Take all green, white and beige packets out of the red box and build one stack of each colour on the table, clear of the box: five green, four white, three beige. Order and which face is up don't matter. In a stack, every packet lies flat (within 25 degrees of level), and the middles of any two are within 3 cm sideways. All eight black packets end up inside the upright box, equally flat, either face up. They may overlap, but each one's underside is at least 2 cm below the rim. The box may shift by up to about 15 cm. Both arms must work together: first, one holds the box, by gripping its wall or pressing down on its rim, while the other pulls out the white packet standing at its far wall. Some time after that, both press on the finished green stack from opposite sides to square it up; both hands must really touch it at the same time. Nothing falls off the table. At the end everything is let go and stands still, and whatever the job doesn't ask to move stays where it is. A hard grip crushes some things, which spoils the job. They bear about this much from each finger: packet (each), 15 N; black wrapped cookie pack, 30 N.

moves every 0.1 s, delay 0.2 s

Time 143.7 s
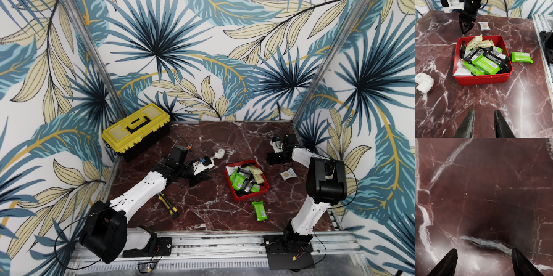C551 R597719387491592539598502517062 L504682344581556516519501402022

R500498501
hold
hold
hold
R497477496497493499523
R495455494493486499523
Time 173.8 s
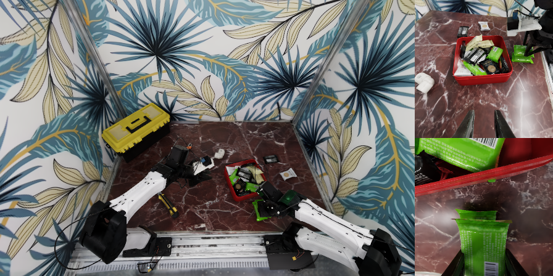C551 R569715315497598519599501510041 L504682344581556516519501402022

R496500500
R497499500
hold
hold
hold
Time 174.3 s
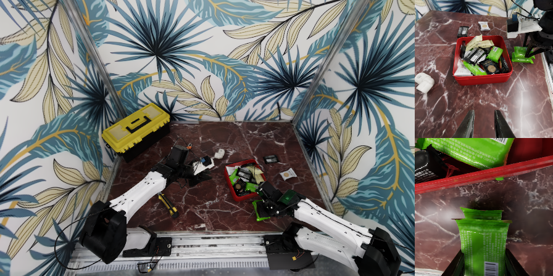C551 R567715314495598517599502513041 L504682344581556516519501402022

hold
hold
hold
hold
hold
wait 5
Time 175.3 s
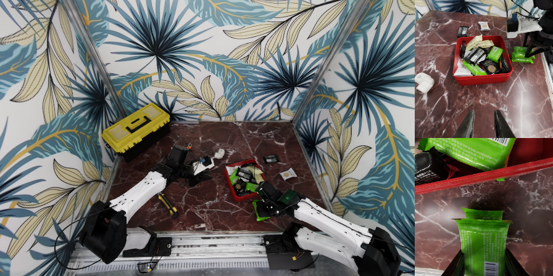C551 R567715314495598517599503512041 L504682344581556516519501402022

R501503500
R501505500
R500508501
R500510501500500501500
R501510499
R502509498
R501507496499499500514
R501506497499499500513
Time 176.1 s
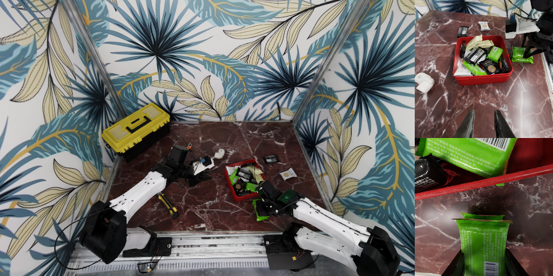C551 R567716315495598518599503511041 L504682344581556516519501402022

R501506496499499500507
R501506496
R501505496
R500503497
R500489499500500501500
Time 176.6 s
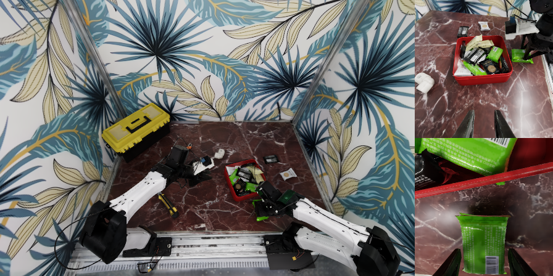C551 R567717315495598517599503512053 L504682344581556516519501402022

R501475500500502502500
R501465502502508506500
R501462503502515510500
R504466501501519512500
R505469500499522513500
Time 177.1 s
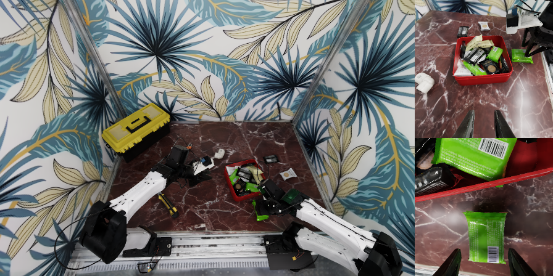C551 R566711316490597520599508509053 L504682344581556516519501402022

R503471502499522514495
R502472505499522515495
R501475509500522515495
R501477513500522515495
R500479518501522516495
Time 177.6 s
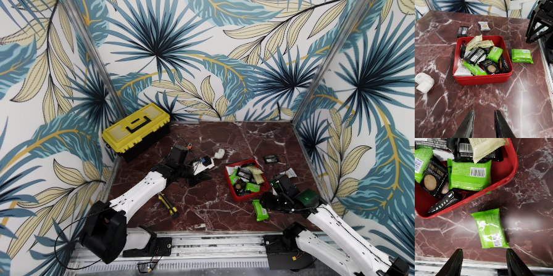C551 R568700319480594527595525483048 L504682344581556516519501402022

R500481523502522517495
R498483528504522517495
R497483533505522518495
R497484536506522518495
R498484539506522518495
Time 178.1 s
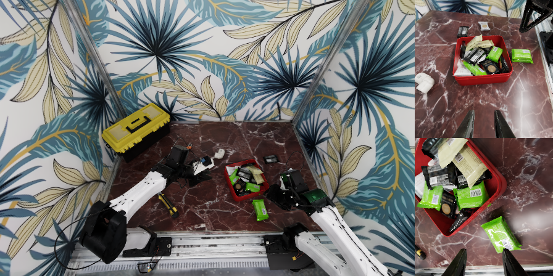C551 R570695325473590534581541457039 L504682344581556516519501402022

R498485539506522518495
R499486539506522518495
R499488538506522518495
R499490537506523518495
R499494536506523518500
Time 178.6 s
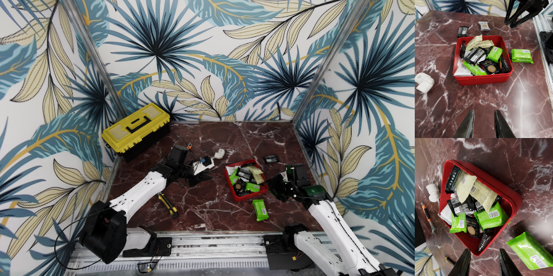C551 R570692338468583546556556439030 L504682344581556516519501402022

R499495535506524518500
R498498534507523517500
R498499531506522515500
R499498527506519513500
R499497524506516510500
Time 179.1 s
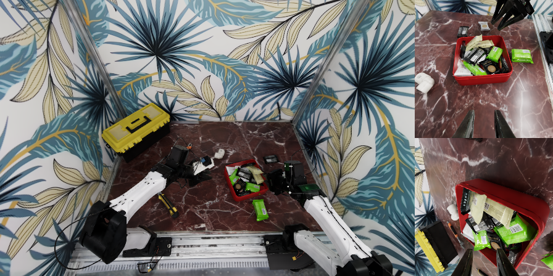C551 R570694348466576556527565429027 L504682344581556516519501402022

R499497520506513508500
R498498517506512507500
R499499516505511506500
R499499515505510506500
R499499515505510505500
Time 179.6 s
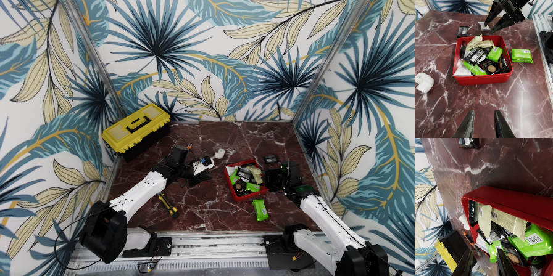C551 R569696354467570563507568427027 L504682344581556516519501402022

R499497512504508504500
R500495510504506502500
R501494509504504501500
R501495507503503501500
R500497505502502500500
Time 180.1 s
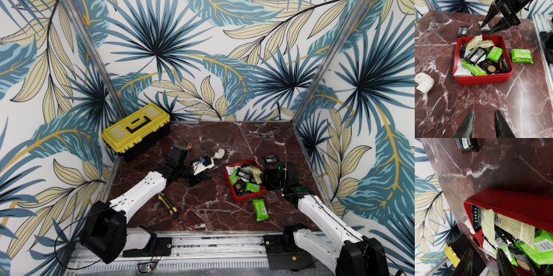C551 R568697357469568567498570428027 L504682344581556516519501402022

R500497504
R500498504
R500497503
R500498502
R500498501
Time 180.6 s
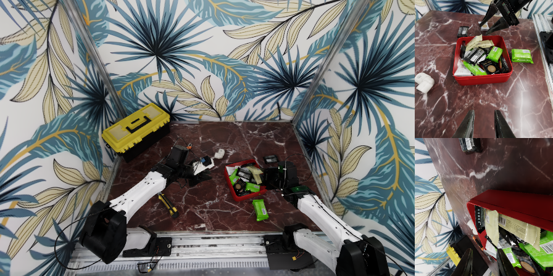C551 R568697358470567568497571429027 L504682344581556516519501402022

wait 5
R499501502
R498504503
R498505504
R497506504
R498508504
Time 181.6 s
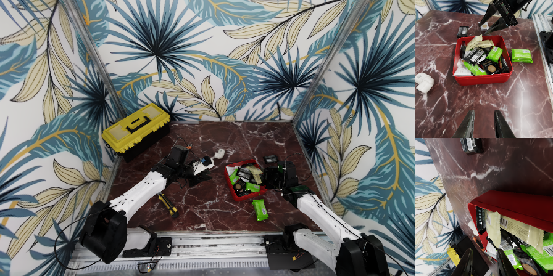C551 R568697358471567569497571430027 L504682344581556516519501402022

R498508503
R499510503
R498511502
R499511502
R498511502
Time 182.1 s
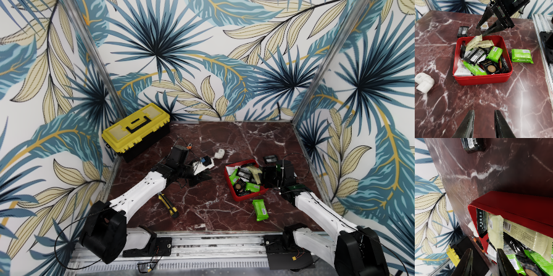C551 R567698361470566569497572430027 L504682344581556516519501402022

R498510503
R498510503
R498510503
R499509504
R499509503
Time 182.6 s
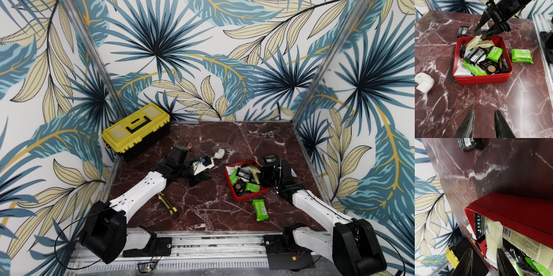C551 R566701362470566569497572430027 L504682344581556516519501402022

R499509503
R498509504
R498509504
R498509504
R498507505
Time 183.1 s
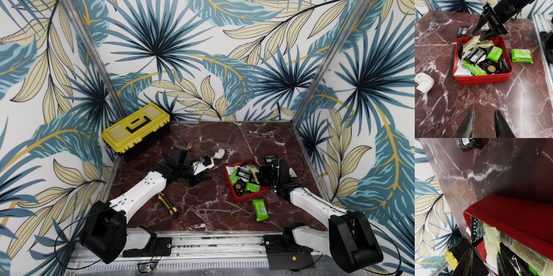C551 R566703364470566569497571430027 L504682344581556516519501402022

R499505504
R499504503
R500502502
R500502501
R500503501
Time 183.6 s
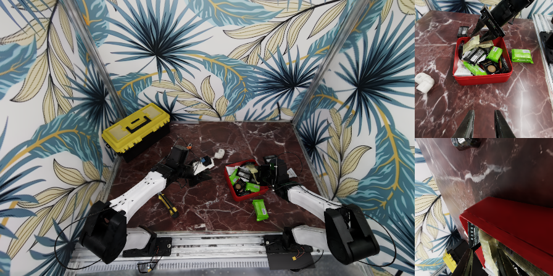C551 R565705366470566569497571430026 L504682344581556516519501402022

R500503500500501500495
R500502500500500500495
R500502499500500500495
R501502499500500500495
R501503498499500500495
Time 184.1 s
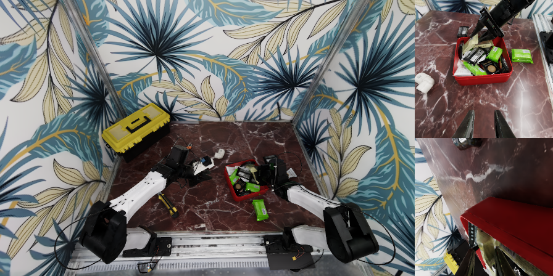C551 R565705366470566569497572430021 L504682344581556516519501402022

R501502498499500500495
R501502499499500500495
R501502499499500500495
R501502499
hold
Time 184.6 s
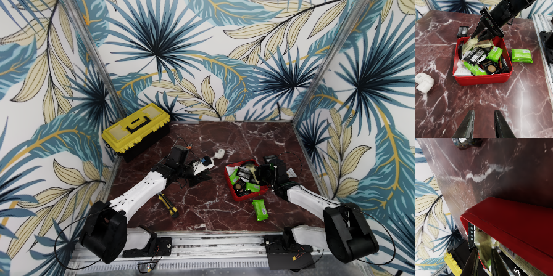C551 R565706366470566569497572430013 L504682344581556516519501402022

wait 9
R499501499500500500505
R499501499500500500505
hold
hold
hold
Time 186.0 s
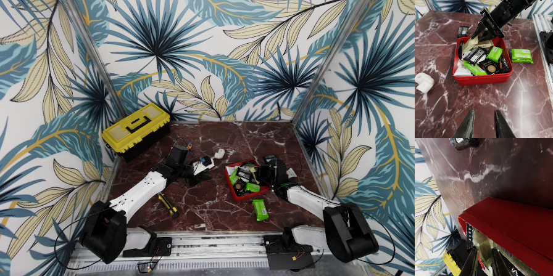C551 R565706366470566569497571430015 L504682344581556516519501402022

hold
hold
hold
R501499501500500500495
R501499501500500500495
R500499501500500500495
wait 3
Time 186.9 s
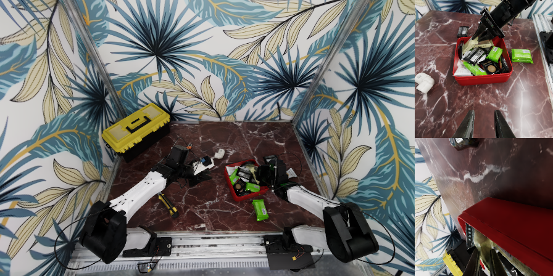C551 R565706366470566569497571430009 L504682344581556516519501402022

hold
hold
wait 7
R500498501501500500511
R500497502501500500511
R500497501499500500506
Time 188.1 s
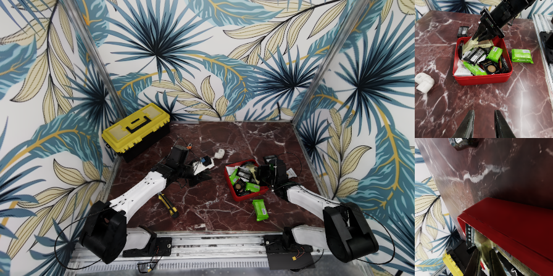C551 R565706366470567568497571430011 L504682344581556516519501402022

R500497501497500499500
R499500503495500498500
R499504503494500498500
R499508503495500498500
R499508503497500498500
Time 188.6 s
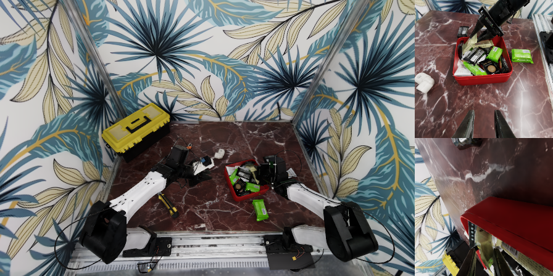C551 R564705367471569567497569428019 L504682344581556516519501402022

R499508503
R499507503
R499504502
R499502502
hold
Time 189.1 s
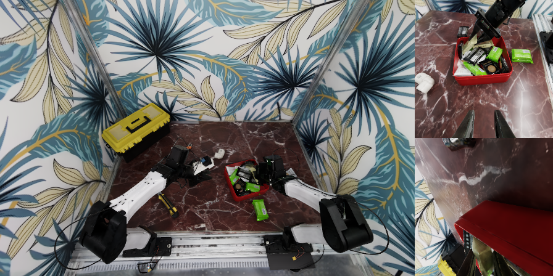C551 R564708368472572563498566425019 L504682344581556516519501402022

R499500502
R499499502502500500495
R500499502502500500495
R500499501502500499495
R500499501502500499495
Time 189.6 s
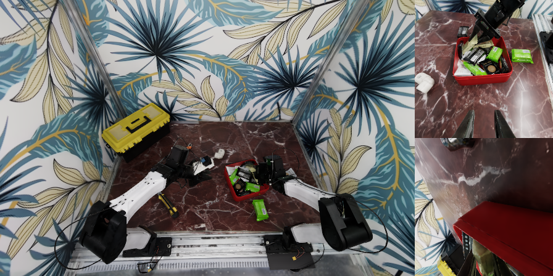C551 R564708369472572563498566425016 L504682344581556516519501402022

R500500501501500499495
hold
R500500501501500500508
hold
hold
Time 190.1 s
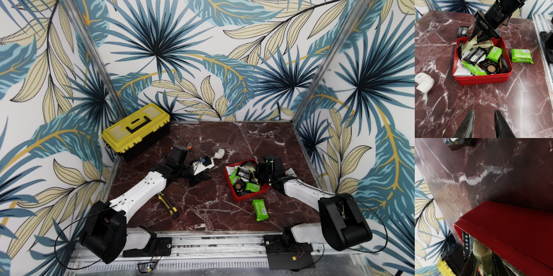C551 R564708369472572564499566425013 L504682344581556516519501402022

hold
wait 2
R502492495
R504484491
R504466490
R504451490
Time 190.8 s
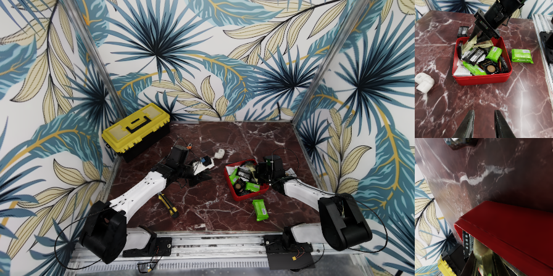C551 R564708369472571565499567426013 L504682344581556516519501402022

R504443492499498500500
R505443492498495500500
R515468481498488499500
R525491471498481500500
R531510463499477500500
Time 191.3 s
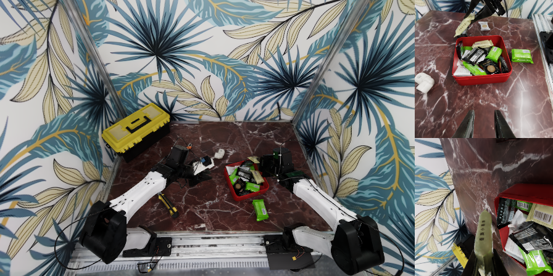C551 R564686369470565570499573432012 L504682344581556516519501402022

R527516460500473501500
R510513467501474503500
R507508468503472504500
R509506467505471505500
R508506471504476505500
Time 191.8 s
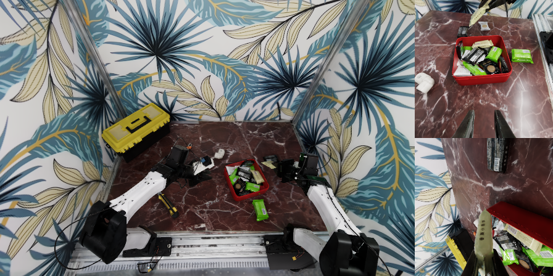C551 R582688361461565565512574434012 L504682344581556516519501402022

R509505470505475506500
R509499470508472506500
R509495474508477506500
R509495473510475507500
R508495470511473508500
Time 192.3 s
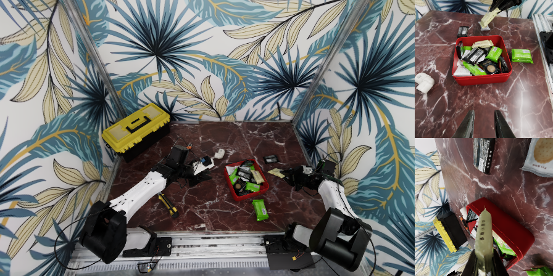C551 R593694353446563556526575440012 L504682344581556516519501402022

R505492475509479509500
R502497476510479509500
R498499477512478509500
R498497484509483510500
R496501487508486509500
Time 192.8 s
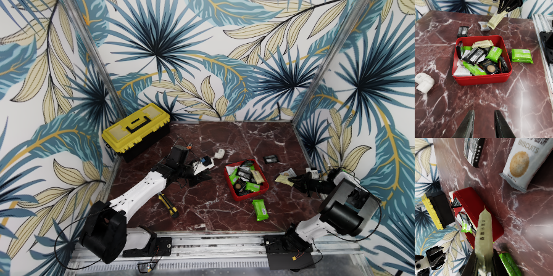C551 R602699346432559543540580455012 L504682344581556516519501402022

R492500490507488508500
R493502492505489508500
R495503492502492508500
R495497493501495508500
R495494494499498508500
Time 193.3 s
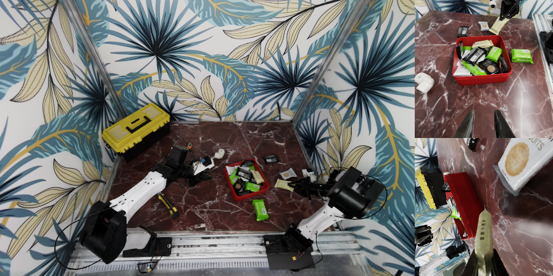C551 R603707342422553534546584472012 L504682344581556516519501402022

R495493496498501508500
R494494496497502509500
R495496496497503509500
R495498497496503509500
R494498496496503509500
